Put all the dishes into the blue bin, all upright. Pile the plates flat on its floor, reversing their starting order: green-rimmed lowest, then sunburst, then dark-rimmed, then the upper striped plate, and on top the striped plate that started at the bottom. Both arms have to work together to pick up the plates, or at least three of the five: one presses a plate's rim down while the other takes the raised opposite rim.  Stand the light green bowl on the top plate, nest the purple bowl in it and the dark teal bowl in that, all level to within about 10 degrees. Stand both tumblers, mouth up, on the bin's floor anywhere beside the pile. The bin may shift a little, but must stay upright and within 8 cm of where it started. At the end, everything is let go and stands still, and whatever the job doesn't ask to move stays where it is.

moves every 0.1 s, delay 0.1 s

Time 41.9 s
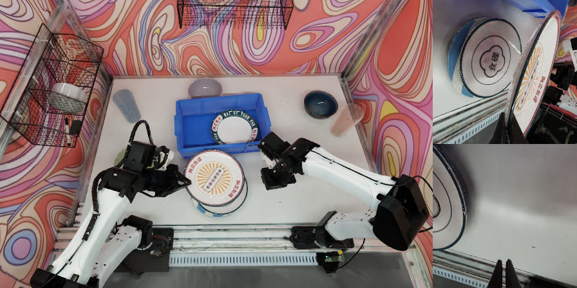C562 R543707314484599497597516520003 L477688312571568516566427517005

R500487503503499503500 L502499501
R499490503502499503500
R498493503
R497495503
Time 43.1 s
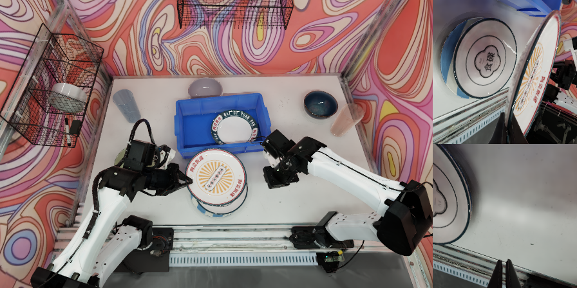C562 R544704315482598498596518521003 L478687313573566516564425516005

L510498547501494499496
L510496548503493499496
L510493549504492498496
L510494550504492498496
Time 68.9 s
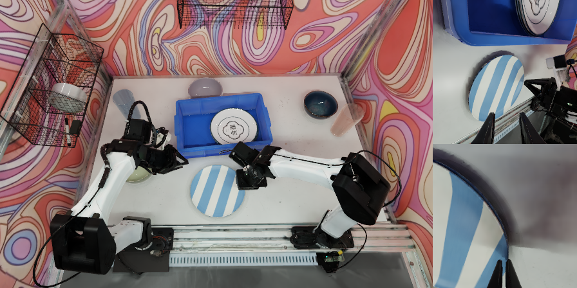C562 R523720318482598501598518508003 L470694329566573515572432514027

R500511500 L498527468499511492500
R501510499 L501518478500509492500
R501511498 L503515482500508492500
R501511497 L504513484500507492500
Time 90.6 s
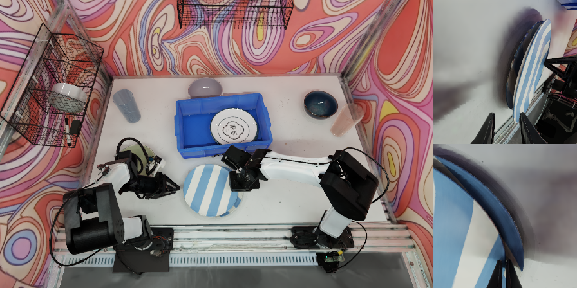C562 R517723318482598502598518507003 L463716315577563505563423511027

R497510500 L518503501505501495500
R497510500 L515504502502499496500
R497510500 L515504501500499496500
R497510500 L513504500500498496500
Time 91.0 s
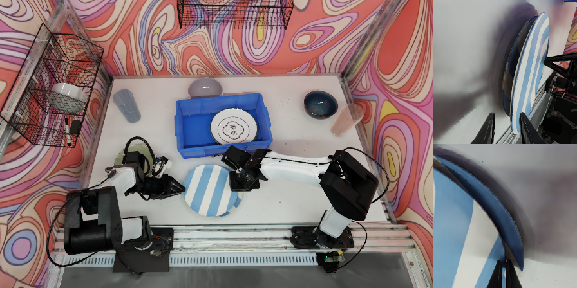C562 R517723318482598502598518507003 L467718315578562505562422504027

R497510500 L512503500500498496500
R497510500 L511503499499498496500
R497510500 L512503499500499496500
R497510500 L511503499500499496500
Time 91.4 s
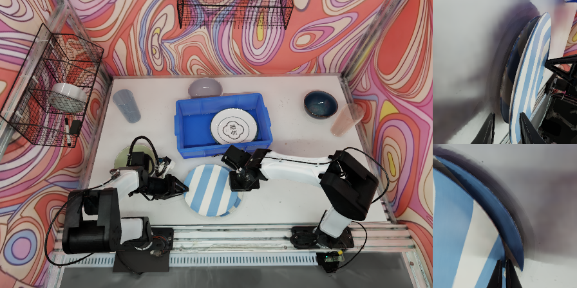C562 R517723318482598502598518507003 L470719316578562506562421505027

R497510500 L509502497499500497500
R497510500 L506500498499500497500
R497510500 L504499497499500497500
R497510500 L504499497499500497500
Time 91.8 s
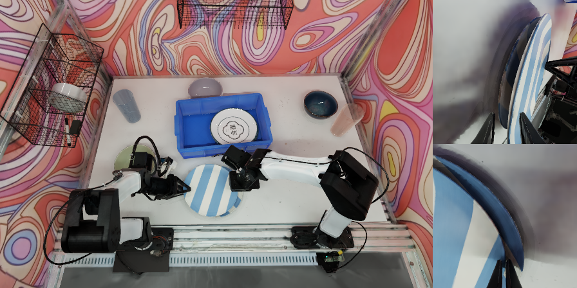C562 R517723318482598502598518507003 L471720316579561506561421506027

R497510500 L504499497500500497500
R497510500 L504499496500500497500
R497510500 L503500496
R497510500 L503499496
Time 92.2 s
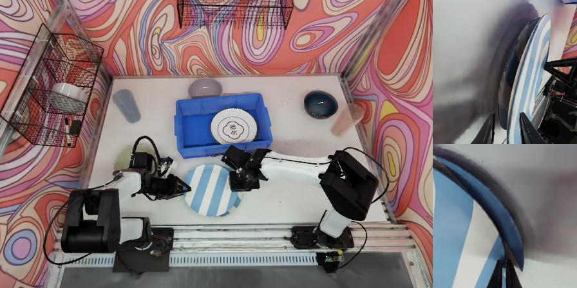C562 R517723318482598502598518507003 L472720316579561506560420506027

R497510500 L502499499
R497510500
R497510500
R497510500
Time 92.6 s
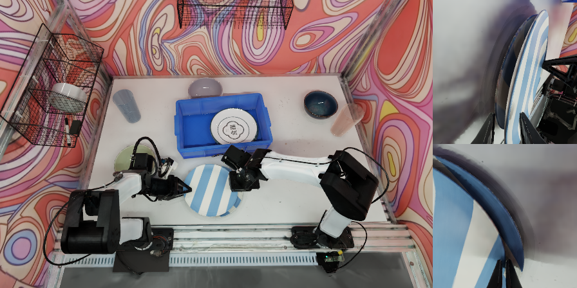C562 R517723318482598502598518507003 L472720315580559506559419506027

R497510500
R497510500 L499501499499500500472
R497510500 L499500500500500500472
R497510500 L499500500500500500489
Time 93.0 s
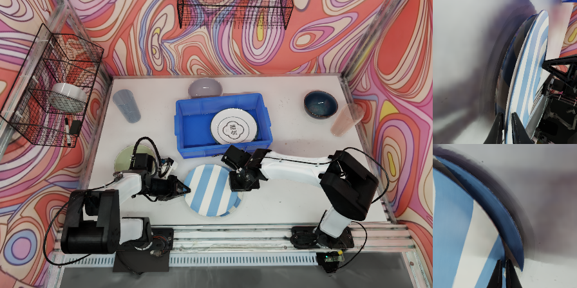C562 R517723318482598502598518507003 L472720315581559506558419506009

R497510500 L498503499500500502494
R497510500 L498503499500500502494
R497510500 L498503499500500502494
R505500499 L496489499
R513489498 L494475499
R522485496 L495461500500500500495
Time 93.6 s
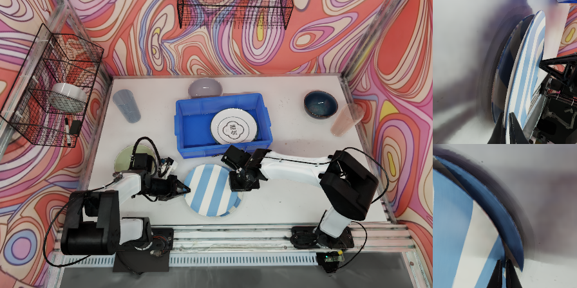C562 R517723318482598502598518507003 L473718315581558506557418505006

R530481495 L495455499499500498496
R528480496 L497459497498499497496
R527480498 L502453497498499492497
R526483496 L505449498499499490497
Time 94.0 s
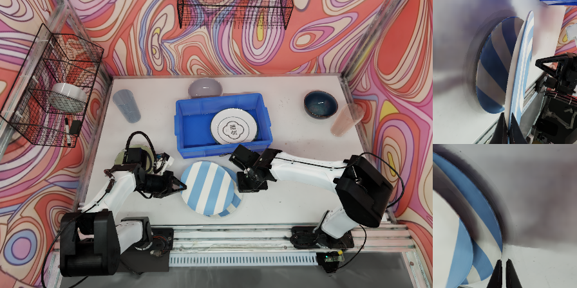C562 R524719316483598501598517507003 L470708315580560507560420506004

R526485496 L506449500500499488497
R523486496 L507451501501499487497
R520487496 L509454501501499486497
R518489496 L510456501502500485497
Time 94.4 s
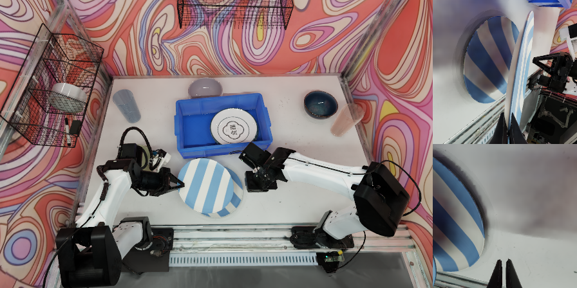C562 R531716315483598502598517507003 L469700314580560507559420508004

R516490496 L510458503503500485497
R512491497 L510462504503500486497
R511492497 L510467504503499487497
R510492498 L509470505504499487497
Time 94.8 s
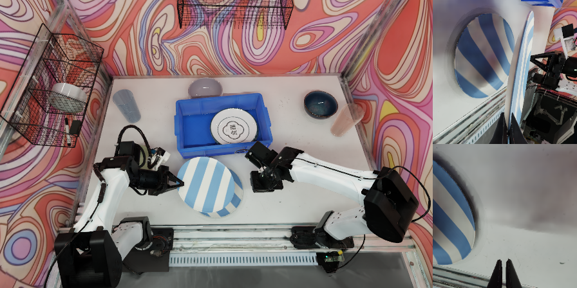C562 R535714314483599502598517507003 L470695313581558506558419509004

R511492498 L509472505504499487497
R511491498 L509473506503499487497
R511491497 L509474506503500488497
R509493497 L509474506503500488497
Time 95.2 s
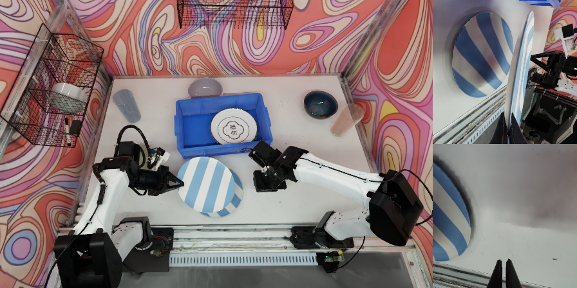C562 R537712314483599502598517507003 L470694313582558507557418509004

R506494497 L508476506503500488497
R504496498 L507481504502500489497
R503496499 L506487501501500492497
R503496499 L505491500501500494497
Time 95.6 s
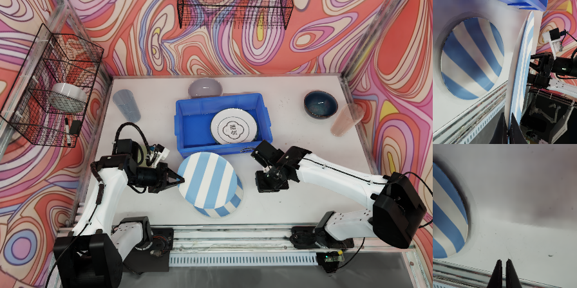C562 R539712314483599502598516507003 L471690314585552508552415507004

R503496499 L504494500501500496497
R502496499 L502496501
R501497499
hold
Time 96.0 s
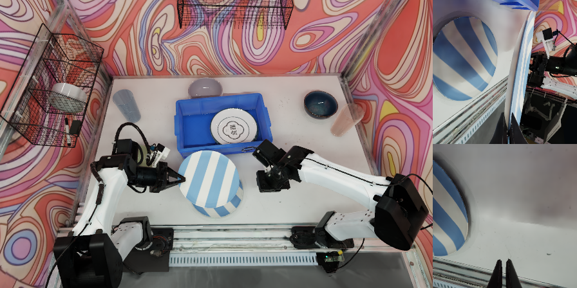C562 R539711313483598501598517508003 L472688314587548508548412507004

hold
hold
hold
hold
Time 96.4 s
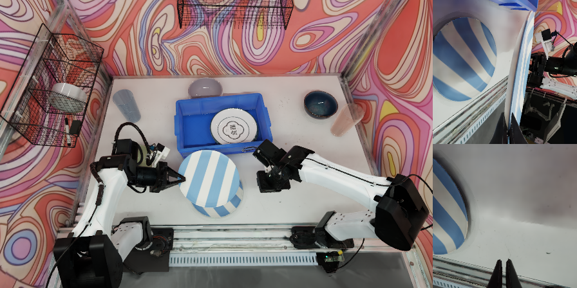C562 R539711313482598501598517508003 L472688315587548509548412507004

hold
hold
hold
L504500513500498500497
L508499527500495499497
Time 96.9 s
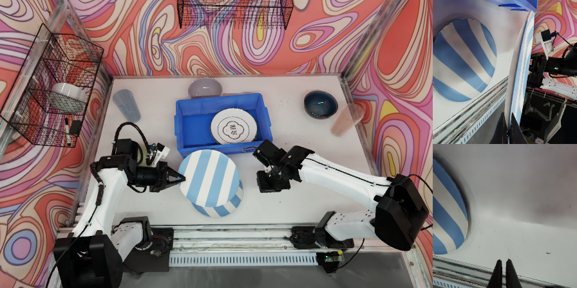C562 R539711313482598501598517508003 L472688315587548510548412507004

L512497540500493499497
L513496548500491499497
L513495553502490499497
L513494556503489500497
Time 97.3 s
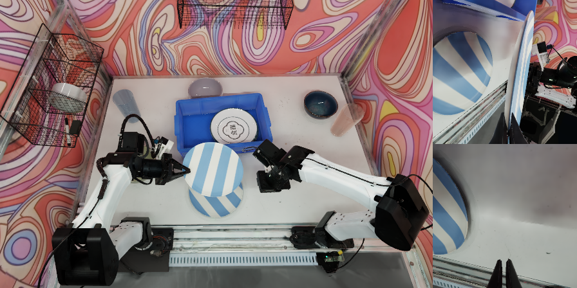C562 R539711313482598501598517508003 L476687323588546512545411512004

L512495558504488501497
L511496561505487502497
R486503504501501501500 L510498563507486502497
R472507508501502501500 L510498564508486502497
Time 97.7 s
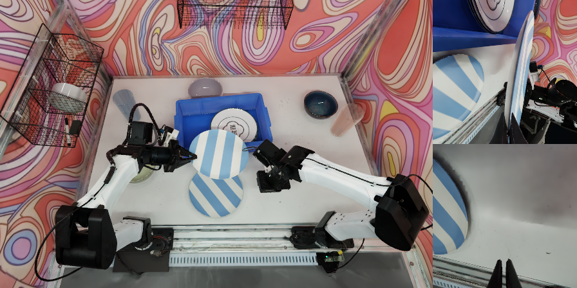C562 R539711313482598501598517508003 L481687336588544516541411519004

R460510511501503500500 L510498564509486502497
R452511514501504501500 L511497566510486502497
R457513515502505501500 L511496567511485502497
R464517514503505502500 L511495567512485502497
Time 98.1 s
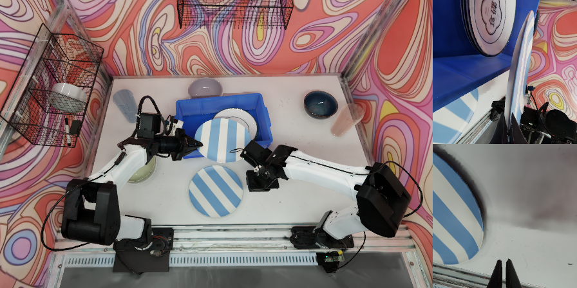C562 R530714315483599499598517507003 L486690349587544521538411525004

R477520510503504501500 L510492566512486503497
R484521508503502501500 L509490566513488503497
R490514506503501501500 L508492561513490503497
R494511503 L508497555514492503497
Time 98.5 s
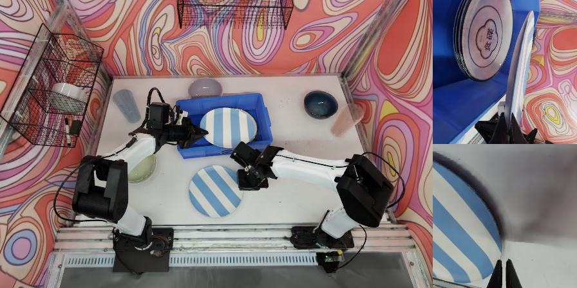C562 R523719318482598501598518504003 L490692362586544527536411528004

R498509500 L509508541512494503497
R499509499 L510516531512496504497
R500509499 L510520525512497504497
R500508498 L510520523513497504497
